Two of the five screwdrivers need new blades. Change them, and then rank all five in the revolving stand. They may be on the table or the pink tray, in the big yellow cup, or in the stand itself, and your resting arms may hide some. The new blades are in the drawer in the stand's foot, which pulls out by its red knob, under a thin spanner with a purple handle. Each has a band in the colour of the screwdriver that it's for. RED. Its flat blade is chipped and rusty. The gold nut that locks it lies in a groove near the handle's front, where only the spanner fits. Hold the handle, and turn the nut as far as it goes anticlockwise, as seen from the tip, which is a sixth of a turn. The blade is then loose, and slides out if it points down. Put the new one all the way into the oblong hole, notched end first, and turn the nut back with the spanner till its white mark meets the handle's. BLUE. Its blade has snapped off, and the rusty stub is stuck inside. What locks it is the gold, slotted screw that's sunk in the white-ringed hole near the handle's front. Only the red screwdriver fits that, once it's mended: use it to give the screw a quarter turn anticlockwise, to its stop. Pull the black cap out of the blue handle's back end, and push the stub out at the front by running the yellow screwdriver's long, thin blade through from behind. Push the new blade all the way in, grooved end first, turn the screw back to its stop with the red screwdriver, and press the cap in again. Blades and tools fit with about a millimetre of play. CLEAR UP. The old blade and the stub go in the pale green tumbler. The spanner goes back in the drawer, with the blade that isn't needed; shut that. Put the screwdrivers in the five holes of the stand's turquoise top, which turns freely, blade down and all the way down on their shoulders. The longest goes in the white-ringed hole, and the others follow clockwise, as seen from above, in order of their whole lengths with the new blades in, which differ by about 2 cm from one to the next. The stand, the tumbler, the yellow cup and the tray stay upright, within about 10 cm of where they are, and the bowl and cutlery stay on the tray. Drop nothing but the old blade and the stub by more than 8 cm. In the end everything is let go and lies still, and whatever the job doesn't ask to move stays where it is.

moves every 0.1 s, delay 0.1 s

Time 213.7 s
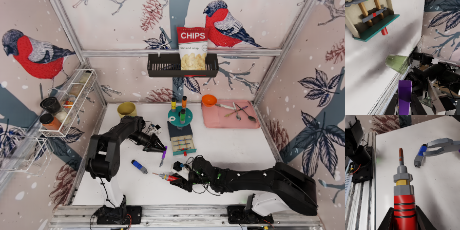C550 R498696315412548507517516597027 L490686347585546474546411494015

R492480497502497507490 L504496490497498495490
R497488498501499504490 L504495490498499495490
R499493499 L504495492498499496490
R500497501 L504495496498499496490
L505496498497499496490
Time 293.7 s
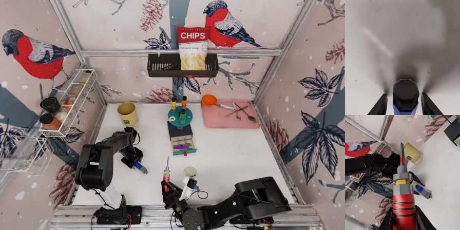C550 R492679307444503583548582530026 L450721342513599490560500580043

L500500500500500500460
L500500500500500500475
L500500499500500500475
L500500499500500500475
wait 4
L500490499
L500480499
L500470499
L500461503
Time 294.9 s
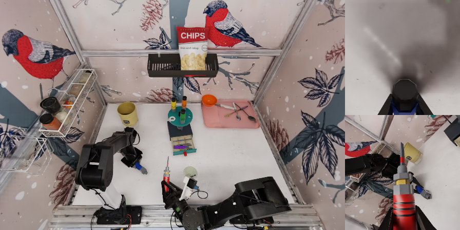C550 R492679307444502583548582530026 L450720341514598488560502580025

L508464504501497493490
L515472501498495486490
L521479497495492481490
L526480497495491477490
L529479500495490475490
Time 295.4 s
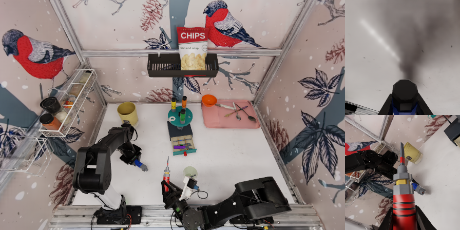C550 R492679307444502583548582530026 L453711341526596486555497583025

L530477503495490474490
L530475505495489473490
L529473506495489473490
L528471507495489473490
L527469508495489473490
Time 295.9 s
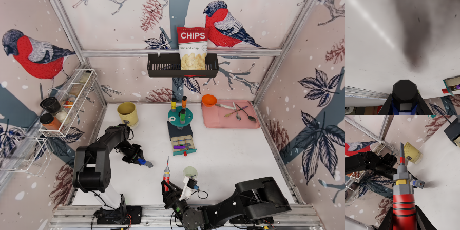C550 R492679307444502583548582530026 L461706341552584485542490590025

R490502489497499505490 L525468510496489473490
R479504479494498509490 L523467510496489474490
R477506477493498511490 L520470510497491478490
R474510486491498513490 L519467511497490477490
R473511498490499515490 L518465513496489476490
